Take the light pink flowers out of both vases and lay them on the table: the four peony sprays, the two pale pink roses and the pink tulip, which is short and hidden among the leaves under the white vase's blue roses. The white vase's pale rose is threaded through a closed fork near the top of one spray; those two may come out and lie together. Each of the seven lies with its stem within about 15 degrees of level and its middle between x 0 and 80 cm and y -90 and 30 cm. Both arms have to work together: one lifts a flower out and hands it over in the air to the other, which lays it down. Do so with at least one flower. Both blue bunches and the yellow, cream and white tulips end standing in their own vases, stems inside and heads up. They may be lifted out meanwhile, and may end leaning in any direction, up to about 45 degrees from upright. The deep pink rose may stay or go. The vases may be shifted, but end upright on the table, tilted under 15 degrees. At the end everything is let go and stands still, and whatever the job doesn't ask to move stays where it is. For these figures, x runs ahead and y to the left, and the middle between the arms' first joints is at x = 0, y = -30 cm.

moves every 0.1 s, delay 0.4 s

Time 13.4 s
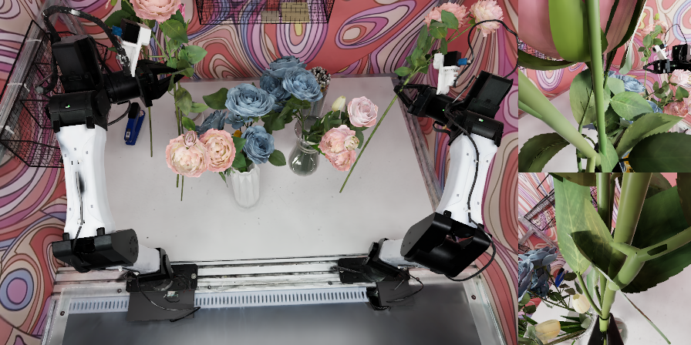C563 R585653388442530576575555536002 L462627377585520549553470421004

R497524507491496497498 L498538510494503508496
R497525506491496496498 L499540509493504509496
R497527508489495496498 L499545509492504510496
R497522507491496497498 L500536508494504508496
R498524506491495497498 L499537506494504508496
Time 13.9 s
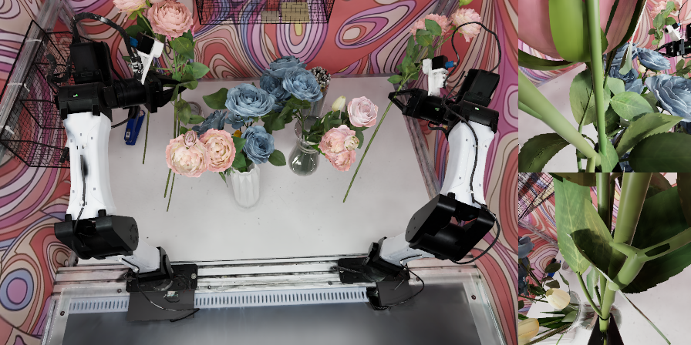C563 R586663392442542570576558528002 L460642381581535547557468425004

R497525505490495497498 L499539505493505509496
R498528507489495497498 L500547506490506510496
R496523505491495498498 L501539505491505507496
R497525505490495498498 L501540504491506508496
R498526505490495498498 L501539502492506508496
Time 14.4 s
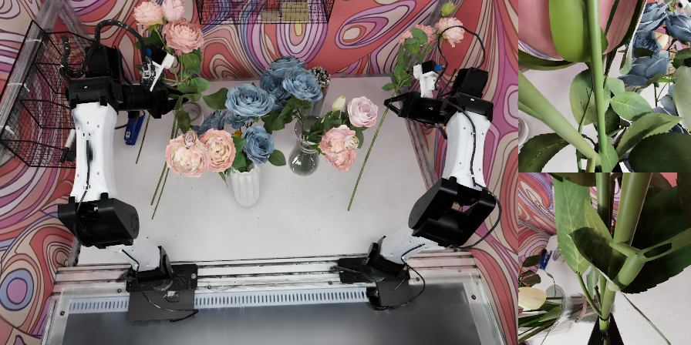C563 R587673394443553563578559521002 L458656384576549542560469427004

R498529507488494497498 L501544502491507509496
R498535507486494498498 L502550503489508510496
R498537506485494498498 L502553502487508511496
R498536504486494498498 L502552501487508511496
R498537503486494498498 L502550501488507511496
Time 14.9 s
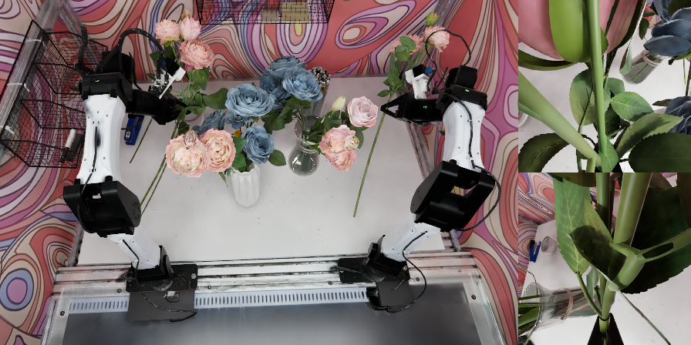C563 R588683397443563553579559515002 L457672385571563532561468428004

R498537504486494498498 L503548502488507511496
R499537504485494498498 L503547502489507510496
R498538504485494498498 L505548504488507510496
R498539502485494498498 L505547507489506510496
R497540500485494498498 L506546509490505510496
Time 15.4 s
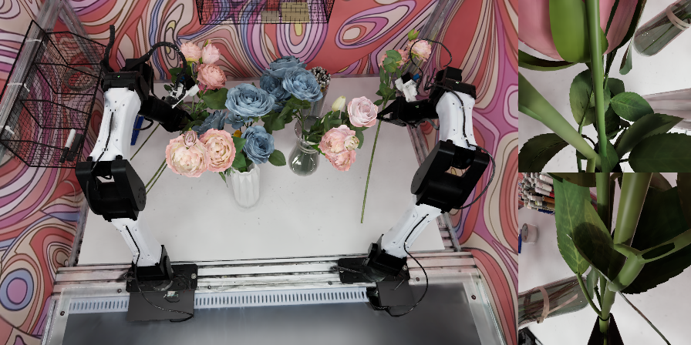C563 R590698400444573539581558506002 L456691386562577515560466428004

R496529499489494499498 L505532507493504507496
R496529498489495499498 L505532510493503506496
R496530499489495500498 L506533515494501505496
R496535500488494500498 L508540517493501506496
R494531499490494501498 L508534511493500504496
